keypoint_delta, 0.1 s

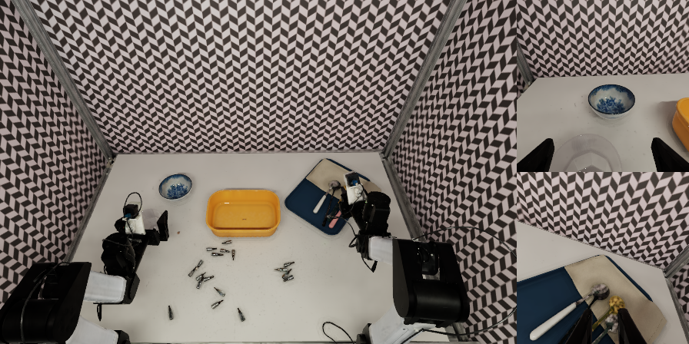R 280 738 553, -11 27 96, 95 -27 18, 24. L -335 752 470, 6 15 99, 100 -1 -6, 93. Camera 882, 0 76 65, 100 1 0

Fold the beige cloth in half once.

R510505537509551479501537489
